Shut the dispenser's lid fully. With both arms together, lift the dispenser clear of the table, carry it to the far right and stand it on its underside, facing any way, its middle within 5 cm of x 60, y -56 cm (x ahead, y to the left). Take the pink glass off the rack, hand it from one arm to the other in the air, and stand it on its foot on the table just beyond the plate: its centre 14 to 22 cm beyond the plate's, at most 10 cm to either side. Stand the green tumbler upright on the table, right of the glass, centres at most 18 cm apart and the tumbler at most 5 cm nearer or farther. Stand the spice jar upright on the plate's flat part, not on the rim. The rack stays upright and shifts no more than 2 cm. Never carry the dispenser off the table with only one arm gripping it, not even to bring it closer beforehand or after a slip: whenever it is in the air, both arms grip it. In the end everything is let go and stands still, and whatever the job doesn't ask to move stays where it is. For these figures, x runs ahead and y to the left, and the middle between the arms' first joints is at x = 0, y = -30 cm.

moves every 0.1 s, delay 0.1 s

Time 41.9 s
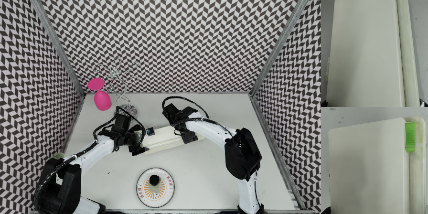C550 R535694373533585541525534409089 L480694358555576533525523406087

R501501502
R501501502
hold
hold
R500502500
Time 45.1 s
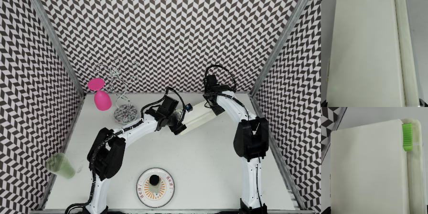C550 R577689413532583546547528416089 L527689385551574543547518414087

R505508541505488507490 L518507521503488507490
R504509538505489508490 L516507519503488508490
R503508537505489508490 L515507518503488508490
R500508537505489508490 L513508518504488508490
R499509536506489508490 L512509517504489508490
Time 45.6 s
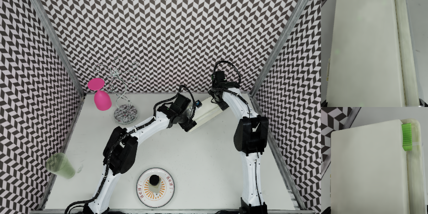C550 R585691422529583547554527420089 L537691390547575546554517418087

R498514534506490508490 L511515515504489507490
R497517531506490508490 L509518514504490507490
R494518531506490508490 L506519513504490508490
R489517528507492509490 L501518512505492508490
R486513525508493509490 L496516511506493508490
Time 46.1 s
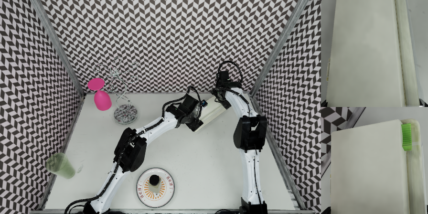C550 R590697427527584546558524422089 L544696392545576547558514420087

R483510523509494509490 L492514510507493508490
R484511522509494509490 L492515510507494508490
R484513521508494508490 L493517510507494508490
R485512520508495508490 L493517510507495507490
R486510521509495508490 L493516511507495507490
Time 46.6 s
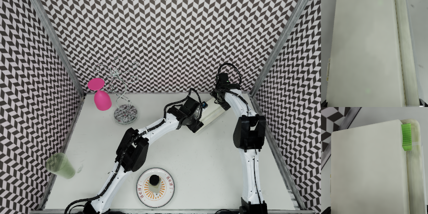C550 R589700427526584547559525423089 L544699392544576547559515421087

R486509520508495508490 L493515510507495507490
R486507519508495508490 L493511509507495507490
R486507518507495508490 L493510508506495507490
R486507517507495508490 L493510508506495508490
R486506517507495508490 L493509507505496508490
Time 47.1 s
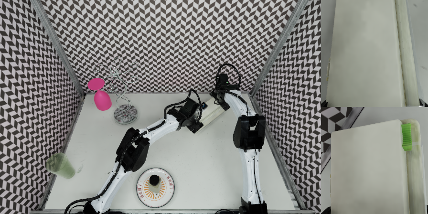C550 R589701428526584548559526424089 L544700393544576549560516421087

R486507517507495508490 L492509508505496508490
R487506515506496508490 L492508507505496507490
R487505513505496508490 L493507505504496507490
R489504510504497507490 L493506504503497506490
R491504507503498506490 L494505503502498505490
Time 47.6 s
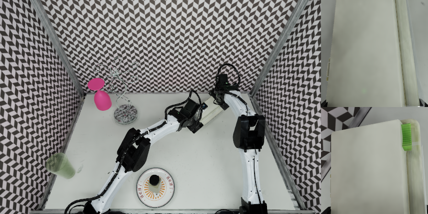C550 R587701431521582553560532427089 L543701394539575553561522424087

R494503504501499504490 L495505501500499503490
R496503501500500503490 L497504499
R498502500 L498503498
R498502499 L499503497
R499502499 L499503497
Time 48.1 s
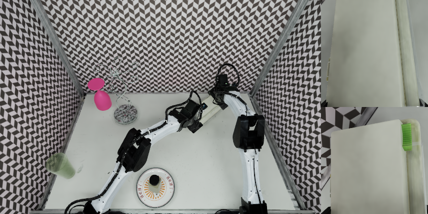C550 R586702433519581555560535428089 L543701395537575555562525425087

R499502499 L499503497
R499502499 L499503497
R499502499 L499503497
R499502499 L499503498
R500501498 L499503497
R500501498 L500503497
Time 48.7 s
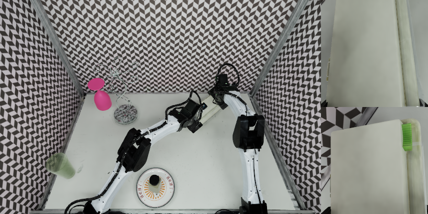C550 R586702433518582555560535428089 L542701395537575555562525425087

R500502498 L500503497
R500501499 L500502499
R499500500500500500490 L500500500500500500490
R499500499500500500514 L500500500500500500514
R500500499500500500506 L500500500500500500510
R500500500 L501500500501501500508
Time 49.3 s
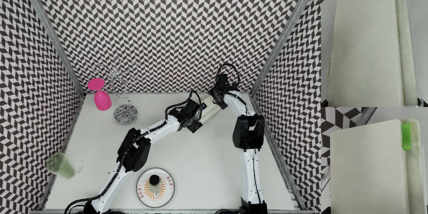C550 R587701434518581556555539426093 L541702395535576554563523426094

R495503496497494496500 L503497502503502500500
R488506492494491494500 L503497502503503501500
R488509490492490494500 L503498502504503501500
R490500488494490494500 L504488501505503500500
R493491488496491495500 L505479501506503499500
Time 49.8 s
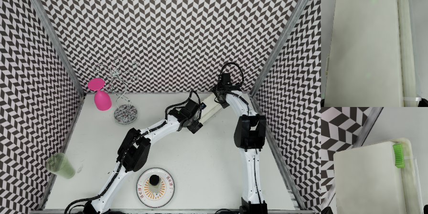C550 R588700434519580557554540426093 L541702395536576554564522426095

R497480490499493496500 L504470501507503497500
R499467491502494496500 L503460502508503496500
R501454493504494496500 L503447503510503494500
R502446494506495496500 L504436503511503493500
R501444489507490495500 L492434497509501494500
